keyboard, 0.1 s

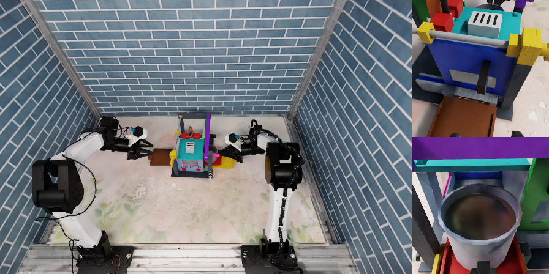R 66 781 531, -95 32 5, 5 0 100, 9. L -255 706 503, 86 48 15, 17 -1 -99, 40. Camera 875, -1 78 63, 100 2 0

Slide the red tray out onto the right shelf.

R> d5 s1 x4
